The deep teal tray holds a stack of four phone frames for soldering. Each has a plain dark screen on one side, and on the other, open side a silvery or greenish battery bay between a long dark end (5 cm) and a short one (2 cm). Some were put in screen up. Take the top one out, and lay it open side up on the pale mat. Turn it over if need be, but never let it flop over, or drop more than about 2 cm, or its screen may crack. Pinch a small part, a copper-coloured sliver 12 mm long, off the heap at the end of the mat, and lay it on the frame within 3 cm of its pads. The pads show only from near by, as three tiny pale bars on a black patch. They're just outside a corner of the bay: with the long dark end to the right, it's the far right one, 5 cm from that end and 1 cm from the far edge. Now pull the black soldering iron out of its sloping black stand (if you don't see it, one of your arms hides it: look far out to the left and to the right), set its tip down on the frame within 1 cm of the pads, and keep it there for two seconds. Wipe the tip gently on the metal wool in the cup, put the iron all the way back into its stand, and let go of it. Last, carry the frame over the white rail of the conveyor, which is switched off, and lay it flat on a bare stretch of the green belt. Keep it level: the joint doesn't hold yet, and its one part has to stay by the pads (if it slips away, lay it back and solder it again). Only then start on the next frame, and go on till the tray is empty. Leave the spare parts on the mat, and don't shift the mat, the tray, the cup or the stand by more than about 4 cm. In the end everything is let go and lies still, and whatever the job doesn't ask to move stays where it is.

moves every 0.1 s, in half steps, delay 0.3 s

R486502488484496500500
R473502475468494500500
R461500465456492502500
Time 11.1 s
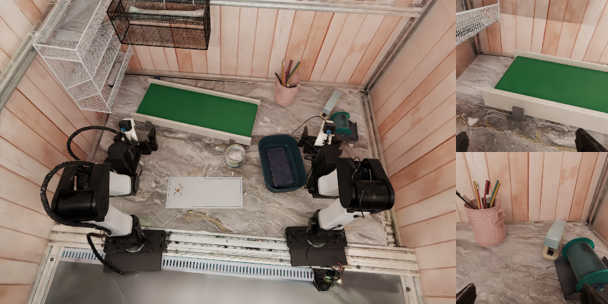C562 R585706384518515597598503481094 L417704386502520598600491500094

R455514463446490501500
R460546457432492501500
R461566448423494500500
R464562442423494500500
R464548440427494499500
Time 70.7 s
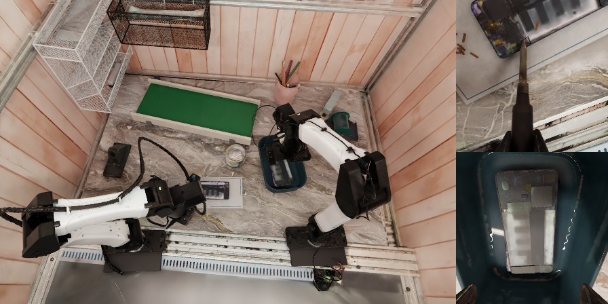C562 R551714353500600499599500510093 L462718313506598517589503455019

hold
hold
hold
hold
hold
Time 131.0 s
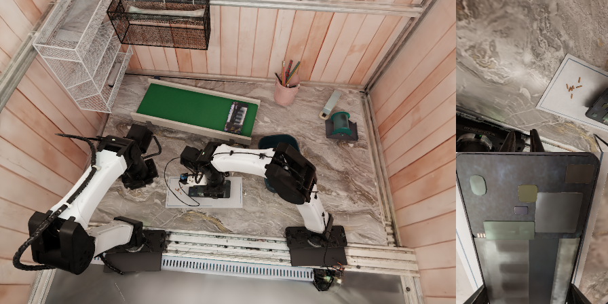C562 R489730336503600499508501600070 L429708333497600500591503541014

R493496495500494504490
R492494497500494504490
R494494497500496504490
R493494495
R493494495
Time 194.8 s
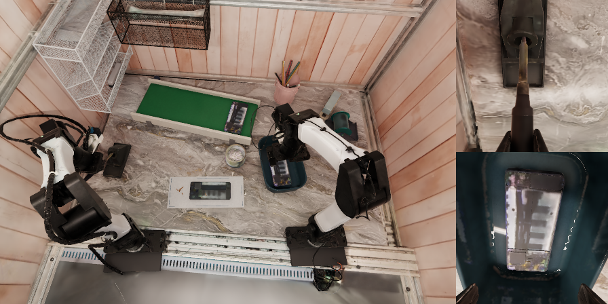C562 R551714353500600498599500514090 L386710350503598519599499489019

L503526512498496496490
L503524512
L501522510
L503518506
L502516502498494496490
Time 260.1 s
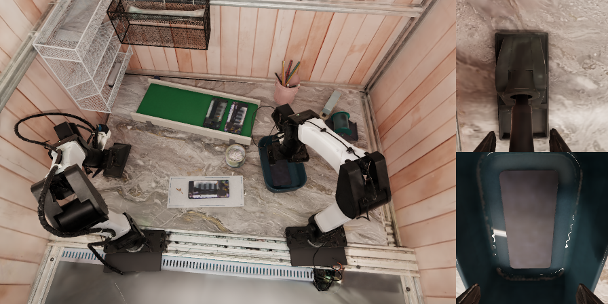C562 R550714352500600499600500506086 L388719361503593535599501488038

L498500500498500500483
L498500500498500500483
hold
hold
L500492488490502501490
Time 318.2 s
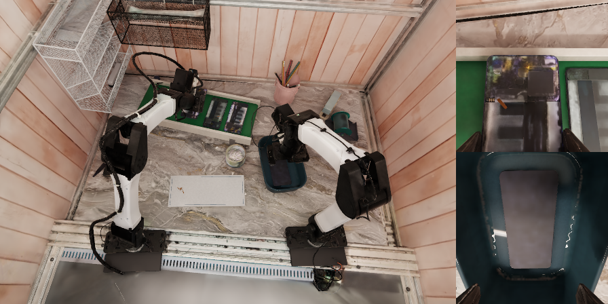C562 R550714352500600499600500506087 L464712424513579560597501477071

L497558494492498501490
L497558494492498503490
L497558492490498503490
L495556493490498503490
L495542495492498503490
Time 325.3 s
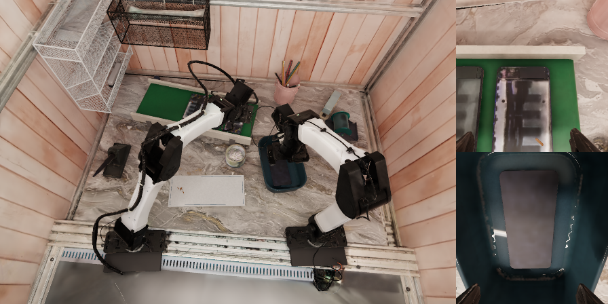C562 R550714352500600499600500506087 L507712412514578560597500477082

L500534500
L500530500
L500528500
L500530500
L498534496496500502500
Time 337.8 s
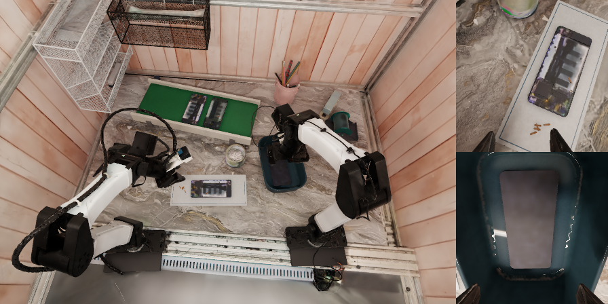C562 R550714352500600499600500506087 L458714346554581523544496410049

L416474507494468513500
L420478506494470513500
L418476504494470513500
L416476505494468513500
L422476504494470513500
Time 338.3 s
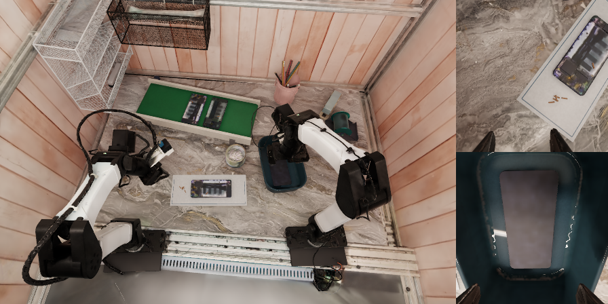C562 R550714352500600499600500506087 L442711349544585530564493424049

L420478504492470513500
L416480503489468511500
L420482502489470511500
L417482500489470511500
L415480501487468512500
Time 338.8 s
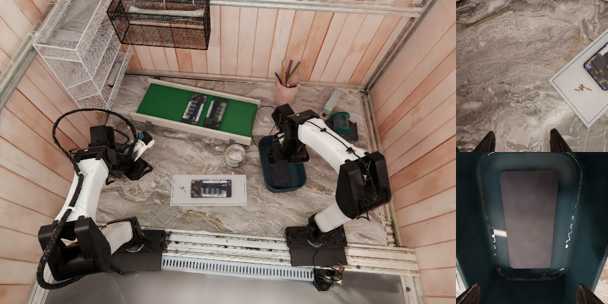C562 R550714352500600499600500506087 L427707352534587536580495440049

L421482500489470511500
L417480500489468511500
L415480499487466512500
L419480500487466510500
L424482502489466509500
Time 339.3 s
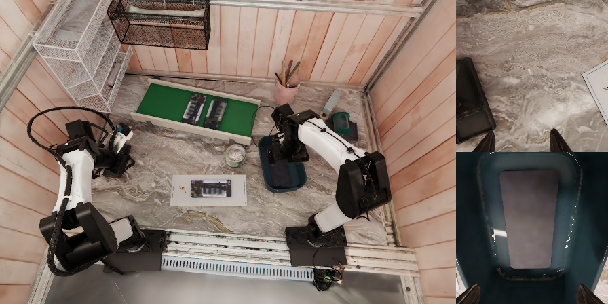C562 R550714352500600499600500506087 L411704355522590539591496458049

L432486501489468509500
L434488500491470507500
L441488499491474507500
L455490496493480507500
L471500496493486505500
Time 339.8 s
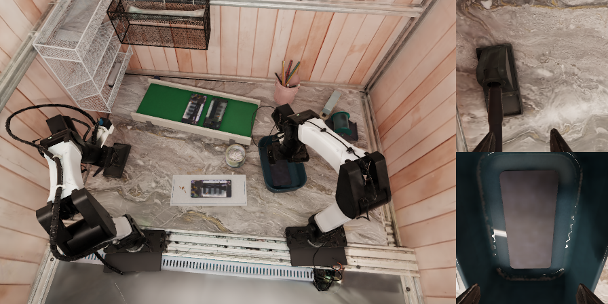C562 R550714352500600499600500506087 L396702358511592539597499475049

L479508497493488505500
L482512498493490505500
L482514500495490505500
L484514500497492504500
L486518500495492505500
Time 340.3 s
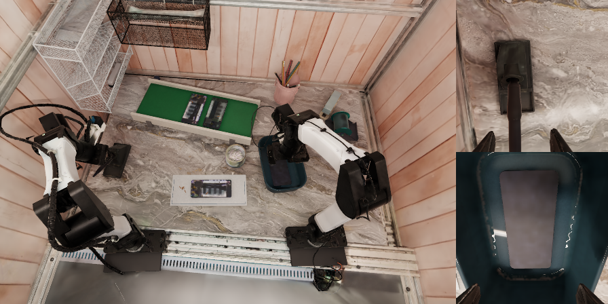C562 R550714352500600499600500506087 L391702358507593537599499483049

L488522498494492503500
L489518495494492503500
L491512493494494503500
L493508493495494505500
L493506491495494505500
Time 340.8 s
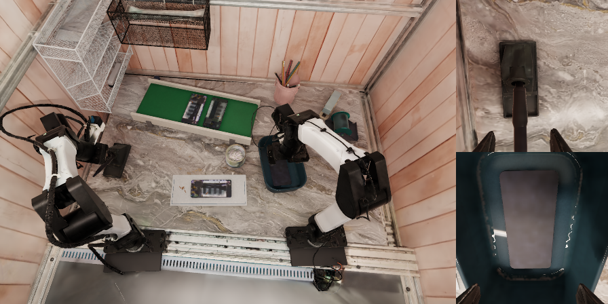C562 R550714352500600499600500506087 L389705360506593537599500485049

L493506491494494503500
L493506489494494503500
L495506491494496503500
L499504492
L499502494
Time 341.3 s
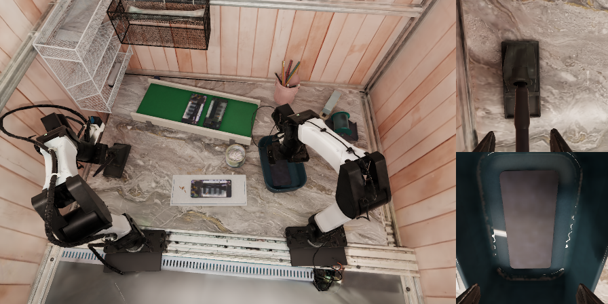C562 R550714352500600499600500506087 L388705360505593536599500487049

L501502496
hold
hold
hold
hold
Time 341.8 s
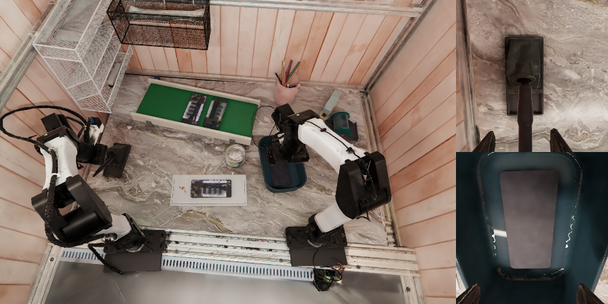C562 R550714352500600499600500506087 L387706359502594535599502489049

L500520504502500500500
L497538508
L495538511504498501500
L492532519506498503500
L491524525509500505500
L491524525509500505500
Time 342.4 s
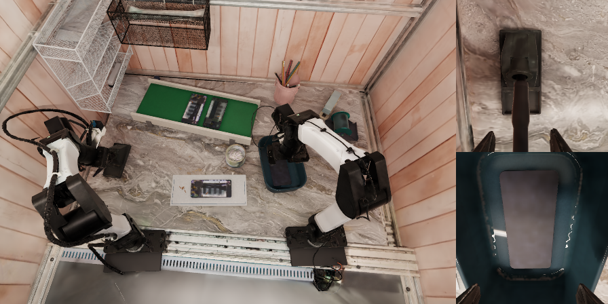C562 R550714352500600499600500506087 L388710358504595532599500489049

L493516523506500503500
L495514521506500503500
L497510521506502503500
L498514518
L498516516
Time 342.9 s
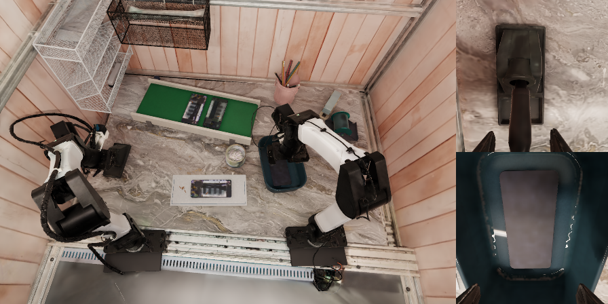C562 R550714352500600499600500506087 L388716359503594533600500490049

L498516516502502502500
L498514516
L498508514
L498502512
L497500510
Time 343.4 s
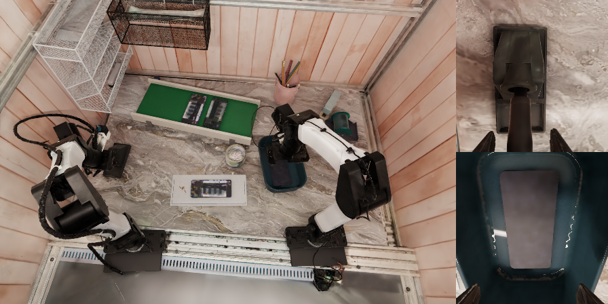C562 R550714352500600499600500506087 L388719360504594533599500490049

L497498510
L497498510
L497498510
L497498508
L499500506
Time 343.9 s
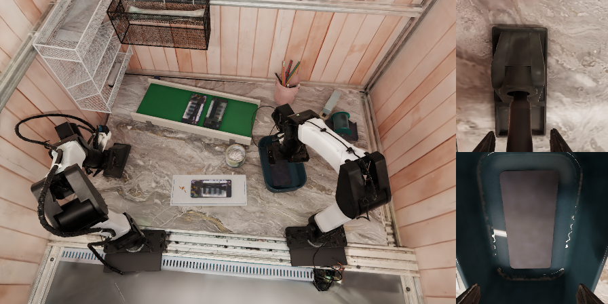C562 R550714352500600499600500506087 L388720360504594533599500490049

hold
hold
hold
hold
hold
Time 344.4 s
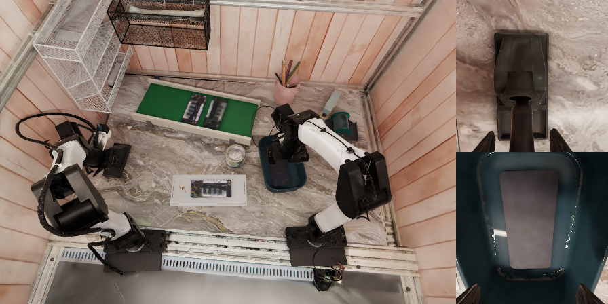C562 R550714352500600499600500506087 L388719361503594535599501489049

L500500498500500500460
L500500498500500500460
L500500500500500500472
L500500500500500500483
L500500500500500500483
L500500498500500500483
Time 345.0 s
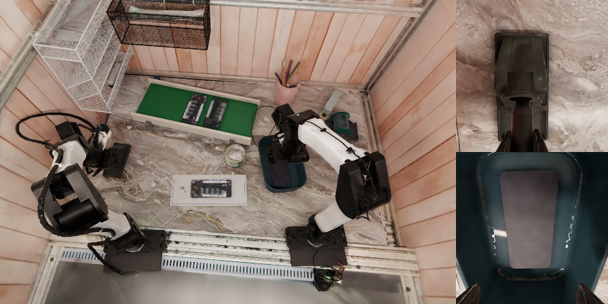C562 R550714352500600499600500506087 L388720362503594535599501489018

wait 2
L500494488494500499490
L501488478486500500490
L500480468486502500490
L497470462486502500490
L498464452490502499490
L501460443492504499490
L500454434494504499490
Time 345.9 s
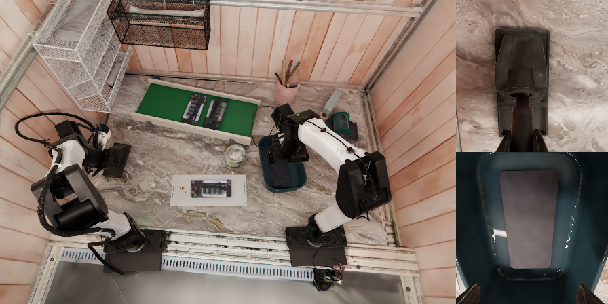C562 R550714352500600499600500506087 L388719361502595532599501489019

L502452433494506499490
L505450427494506497490
L509450424493508495490
L508432420493500495490
L506414423495492495490
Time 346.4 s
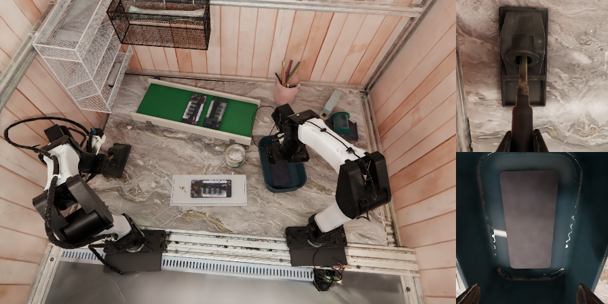C562 R550714352500600499600500506087 L387713352502596530599501490019

L535416455496498497490
L563426488496504497490
L584444508493510495490
L588452511491508495490
L582452512492502497490
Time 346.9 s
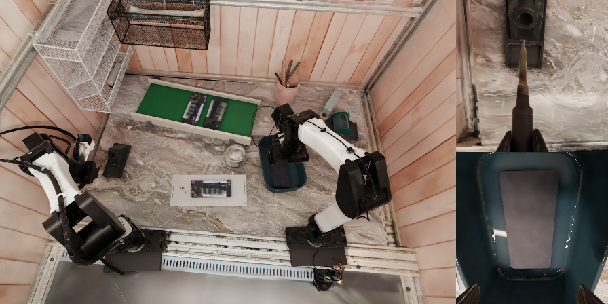C562 R550714352500600499600500506087 L387702340502596526600500493019

L578452512492500499490
L577454506494498501490
L579456502494496501490
L578460498494496501490
L580462492496496502490
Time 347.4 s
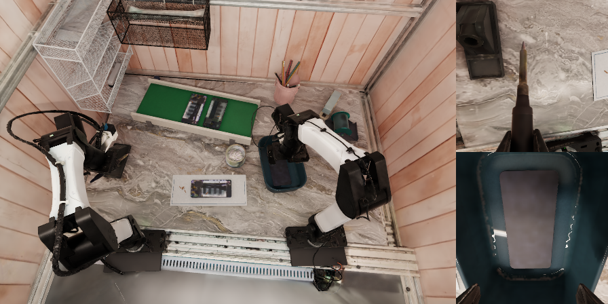C562 R550714352500600499600500506087 L405696345507598520598497481019

L579468488496496502490
L579472484499496504490
L576476478500496504490
L573480475502498504490
L573482471504498503490
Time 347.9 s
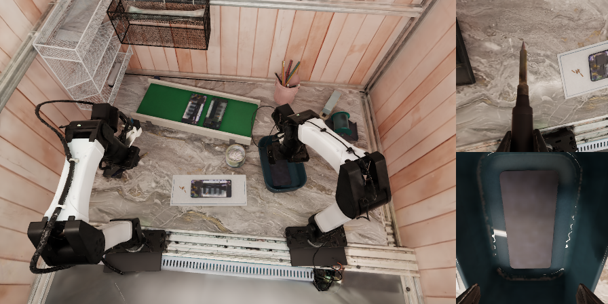C562 R550714352500600499600500506087 L424692345507599515597497474019

L544484478504494503490
L541492473504494501490
L542500466504496503490
L559506456504502503490
L542502468
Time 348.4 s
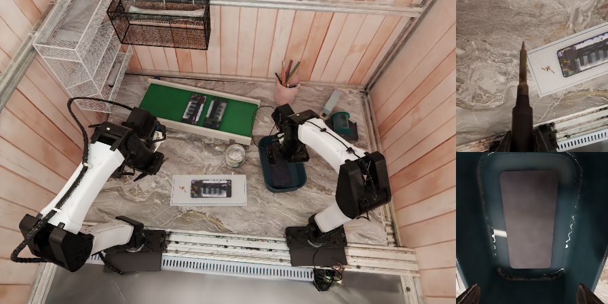C562 R550714352500600499600500506087 L441691340507599514595498468019

L537508471506496501490
L536514465508496501490
L548520452508502501490
L534510467508498499490
L530512470508496497490
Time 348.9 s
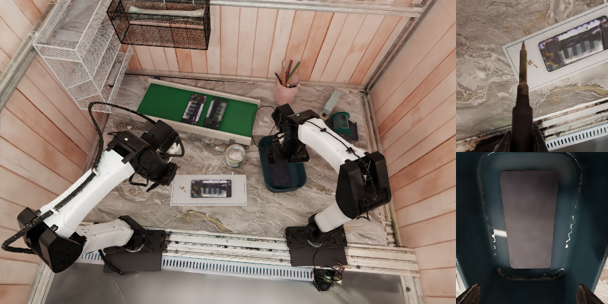C562 R550714352500600499600500506087 L451694332505599513593500463019

L532518466510498497490
L538524451510504497490
L530514466510500497490
L524516481509496495490
L519520490509494495490
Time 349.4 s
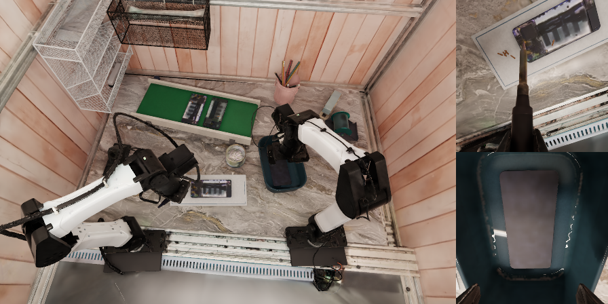C562 R550714352500600499600500506087 L460700322505599513590501456019

L515526488508496497490
L515520488508498497490
L512516499508498497490
L505514505508496497490
L501514508506496499490
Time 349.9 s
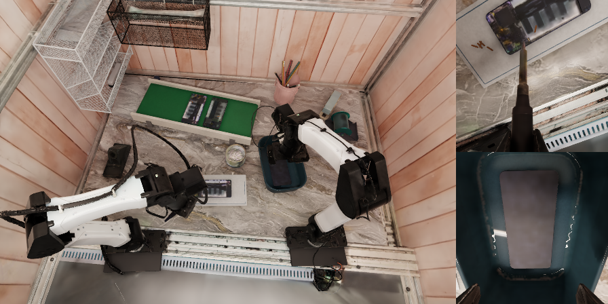C562 R550714352500600499600500506087 L464706315506599514588502453019

L499512508506498499490
L499512508506498499490
L499512508
L499510508
L499502508
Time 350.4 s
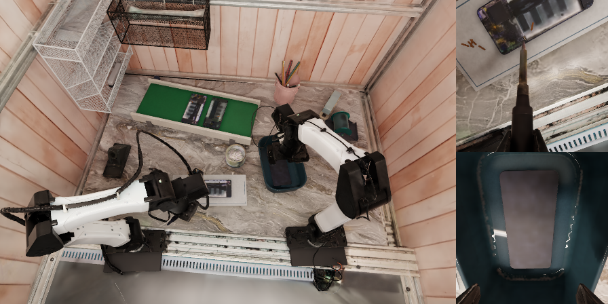C562 R550714352500600499600500506087 L465710314506599515589502454019

L499498508
L499494508
L499494508
L497494506
L497494506
